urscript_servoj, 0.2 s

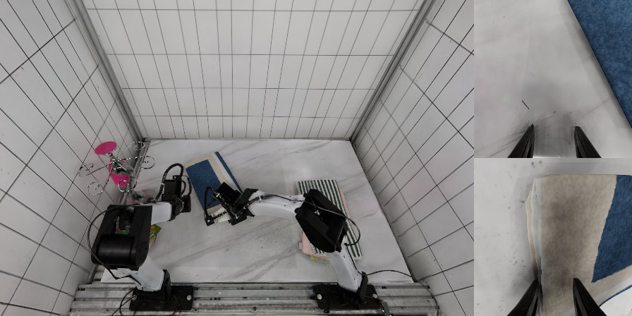R joints 56 125 88 -30 12 -63, 307 85 26, 38 20 -90, 81 40 43, 34. L joints -3 93 35 3 -4 -6, 354 295 17, 57 3 -82, 7 -100 0, 38. Camera -126 63 879, 65 -1 -76, -1 -100 0
servoj([0.9692, 2.1742, 1.5344, -0.5313, 0.2128, -1.1060]) # right
rq_move(161) # right
servoj([-0.0557, 1.6272, 0.6163, 0.0479, -0.0741, -0.0999]) # left
rq_move(149) # left

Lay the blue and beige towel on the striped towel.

servoj([0.9642, 2.1980, 1.5084, -0.5233, 0.2124, -1.1015]) # right
rq_move(255) # right
servoj([-0.0546, 1.6312, 0.6147, 0.0403, -0.0769, -0.1010]) # left
rq_move(152) # left
